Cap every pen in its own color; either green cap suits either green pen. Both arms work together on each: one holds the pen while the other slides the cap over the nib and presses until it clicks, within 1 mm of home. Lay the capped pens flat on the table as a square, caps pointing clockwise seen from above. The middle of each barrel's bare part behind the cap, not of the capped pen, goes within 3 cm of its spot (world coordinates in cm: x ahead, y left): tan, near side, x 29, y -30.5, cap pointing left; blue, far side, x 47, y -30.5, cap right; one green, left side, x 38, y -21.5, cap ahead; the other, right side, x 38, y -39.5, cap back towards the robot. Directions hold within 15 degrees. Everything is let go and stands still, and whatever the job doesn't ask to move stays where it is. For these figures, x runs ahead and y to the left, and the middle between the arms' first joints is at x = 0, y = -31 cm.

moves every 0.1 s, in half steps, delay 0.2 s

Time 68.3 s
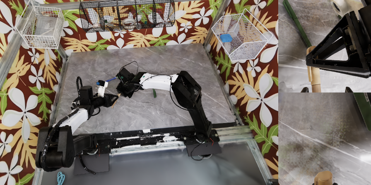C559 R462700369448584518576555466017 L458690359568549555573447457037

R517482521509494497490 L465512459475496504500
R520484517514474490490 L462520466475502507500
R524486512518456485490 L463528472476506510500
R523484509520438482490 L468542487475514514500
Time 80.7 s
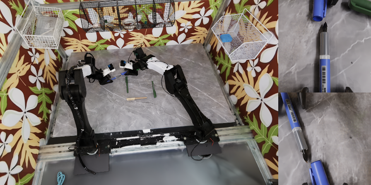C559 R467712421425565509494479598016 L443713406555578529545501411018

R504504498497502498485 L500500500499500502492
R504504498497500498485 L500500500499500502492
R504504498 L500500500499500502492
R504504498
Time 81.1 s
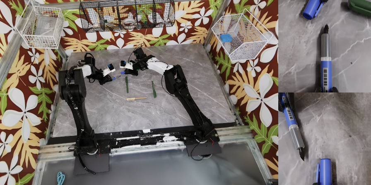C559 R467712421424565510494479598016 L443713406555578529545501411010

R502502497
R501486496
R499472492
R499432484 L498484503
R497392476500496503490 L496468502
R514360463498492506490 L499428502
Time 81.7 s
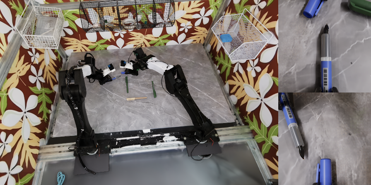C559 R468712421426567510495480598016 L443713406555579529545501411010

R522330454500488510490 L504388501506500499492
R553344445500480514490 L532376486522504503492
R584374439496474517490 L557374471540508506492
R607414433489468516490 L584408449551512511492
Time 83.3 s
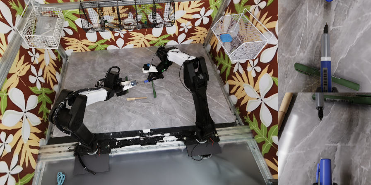C559 R509703396437573475471507595016 L474699384540569560526554420010

R469440503509496526490 L517472514510500490492
R470440501509496526490 L517472514511500488492
R470440501509496526490 L517472514511502488492
R473444501508496523490 L516474511510502490492
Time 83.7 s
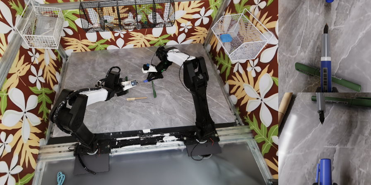C559 R508703396436573476471506595016 L474699384540569561527554420010

R477456498506498519490 L513480506507502493492
R483474496501498513490 L509488501503502495492
R492494497498500506490 L506492499
R498504499 L503494500
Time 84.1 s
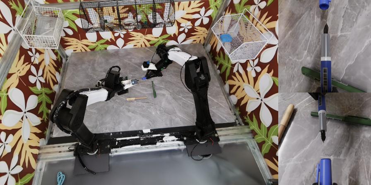C559 R505695396430568478469498595016 L475697386542565563528557423010

R500506500 L501496498
R503508500
R503508500
R503508500
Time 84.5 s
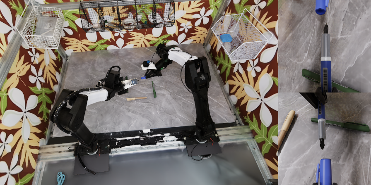C559 R504695396428566478469498595016 L476696386543565563529557423010

R503506500
R502506501
R502506501
R502506501
R502506501
R502506501
R502506501
R502506501
R502506501
R502506501
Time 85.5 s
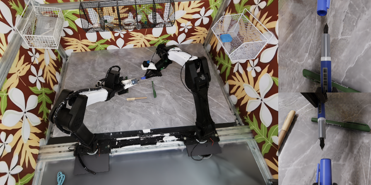C559 R504695396428566478469499595016 L476696386543565563528557423010

R502506501
R494508498500496497490
R485510494500492497490
R485508494500492497490
R489502495501494498490
R496496495
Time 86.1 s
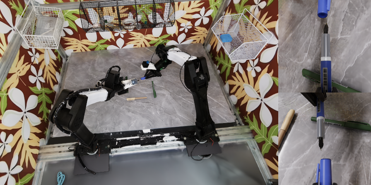C559 R503696396430567476468500595016 L476696386543565563528556422010

R500494500
R500494500
R500494500
R500494500
R500496500
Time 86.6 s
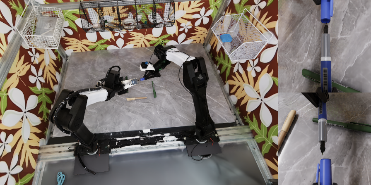C559 R502697395430567475467500594016 L476696386543565563528556422010

R500496500
hold
hold
R499496502
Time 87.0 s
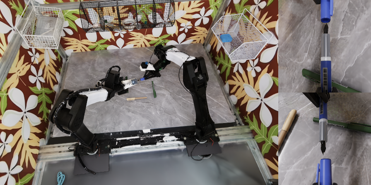C559 R502696395430567475466500594016 L476696386543565563528556422010

hold
hold
hold
hold
hold
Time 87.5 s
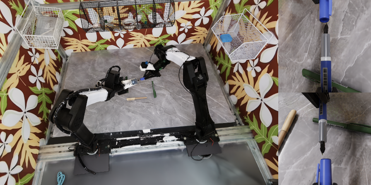C559 R502696396430567476466499594016 L476696386543565563528556422010

R496500495
R491500491500498500490
R488500489500496500490
R485500487
R475498487499500502490
R460496487498502503490
R444496483 L502496504
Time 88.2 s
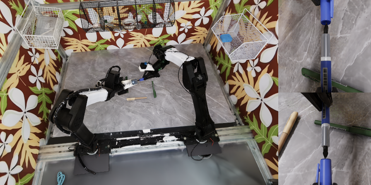C559 R500696394431567474464499593016 L475697385542566563528556422010

R434498479 L502496504
R435490474500500507490 L519482504507506493492
R442486472499496512490 L535468505511512488492
R460484477499494512490 L535468505511514488492
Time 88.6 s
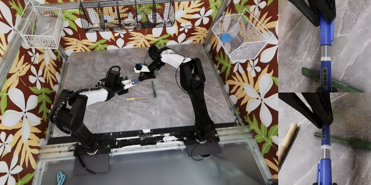C559 R492696391431567474465500594016 L475697386542566563529556422010

R462480474499492516490 L549456507514518483492
R455476466497490518490 L557448506517522480492
R451472461496488519490 L563444507518524478492
R455474464496488519490 L561444506518522478492
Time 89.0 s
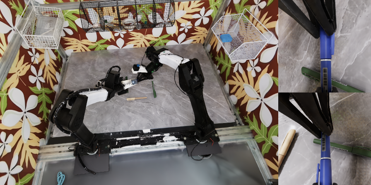C559 R490696391431567474465501594016 L475697386542566563529556422010

R455474464496488519490 L563442507518522478492
R455472464498488520490 L563442507518524478492
R453472462498488520490 L563442507518524478492
R458476466497490518490 L557448506517522480492
R463478469497490518490 L551452507515520481492
R465478473499492516490 L549456507514518483492
R470480477498492513490 L544460506513516485492
R473482479498494513490 L540464506512514486492
R477484481499494512490 L535468505511514488492
R477484481499494512490 L534468507511512488492
R477486481499494512490 L534468507511512488492
R477484481499494512490 L535468505511512488492
R477484481499494512490 L534468507511514488492
R477486481499494512490 L535468505511514488492
R477484481499494512490 L534468507511512488492
R477486481499496512490 L533470506511512488492
R477486481498496510490 L533470506511512488492
R477486481498494510490 L533470506511512488492
R477484481498494510490 L533470506509512487492
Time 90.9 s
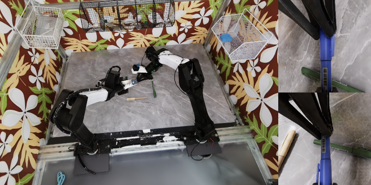C559 R490696390430567474465500594016 L475697386542566563528556422010

R477484481498494510490 L534468507509512487492
R490492493498498506528 L517484504506506492492
R503498502500502500528 L500498503501500498492
R511486505500502500523
R522472513 L481514499495494504492
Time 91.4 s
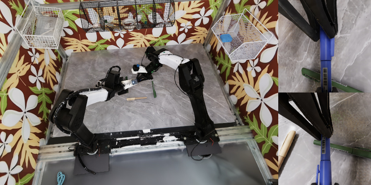C559 R489696390430566474464500593042 L478694386546562563528558423010

R551442518 L475520497493492507492
R574414523 L473522496493492507492
R617424521502502504500 L478524504487494508492
R645440509501500506500 L483524510483496507492
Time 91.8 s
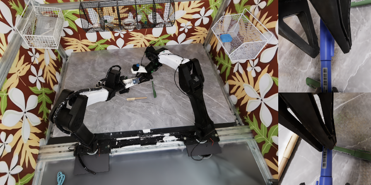C559 R492692391431567473464501593042 L479693386548561564528558424010

R657466492498496506500 L501526527472502505492
R656486479495494507500 L510540538459506503492
R632496472495490507500 L513556541448510505492
R610494472495490507500 L514566532441514505492
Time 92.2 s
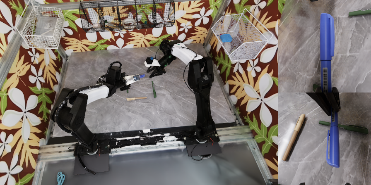C559 R515686395429566476467499594042 L483689393551561561526556422010

R578486476498492506500 L512568521439514504492
R554486475498492506500 L509570511438514505492
R530488477497494505500 L505570503438514505492
R519490479496498502500 L503570500441514505492
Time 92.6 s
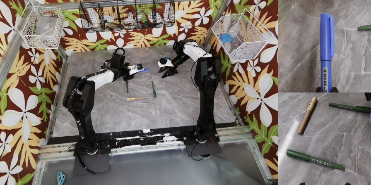C559 R529687394428565474464498593042 L490689405557568545521542412010

R514490483 L499570494442512506492
R512490486494502501500 L497570491444510507492
R512486489 L496572488447510507492
R512486489 L493574485447508507492
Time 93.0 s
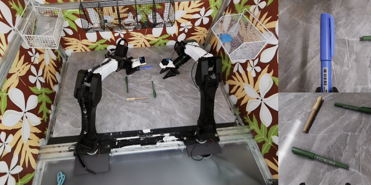C559 R530687392428564472462498592042 L495690412562573530514527405010

R511486491 L490592483449508506492
R509490494 L487610481451506507492
R504496498 L481620472457504509492
L474620467464500509492
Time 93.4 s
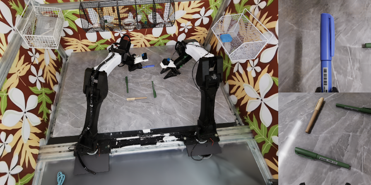C559 R531685391428564472463498593042 L498694416565574518508516402010

L472602466472498509492
L473588472477498508492
L474580474478498507492
L473578476478498507492
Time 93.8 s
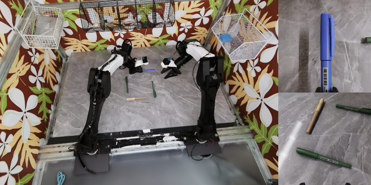C559 R531685391428563472463499593042 L499703415564576512507510401010

L472576473477496508492
L472572473477496508492
L472568473477496508492
L472566473477496508492
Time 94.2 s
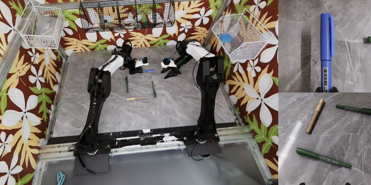C559 R531685391428563472463499593042 L499704416565575512506511401010

L471566472476496510492
L472566471476496510492
L473560472477496508492
L480542476483498507492
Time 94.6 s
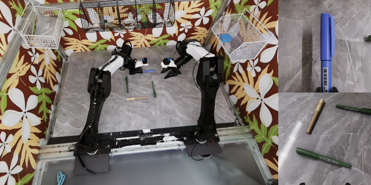C559 R531685391428563472463499593042 L497709414563577509507506400010

L489518488492498504492
L498498496
L500496500
L500496500
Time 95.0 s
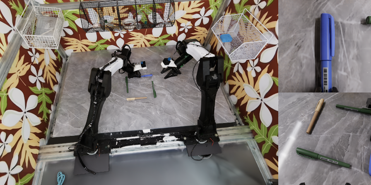C559 R531685391428563472463499593042 L495713412562578505508501400010

L500496500
L500496500
L500496500
L498496499
L497496500
L497496500
L498494503
L499496502
L499496502
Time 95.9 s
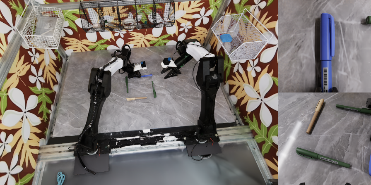C559 R531685391428563472463499593042 L495713412562578506508501400010

L499496502
L498496503
L500496503
L500496503
L502496501500500500529
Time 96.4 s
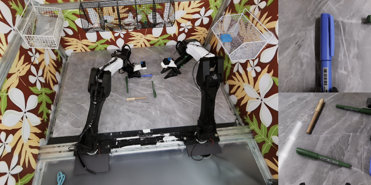C559 R531685391428563472463499593042 L495713412561579506508501400012

L500496503500500500529
L502494501501500498522
L503494502
L504494501
L504494501
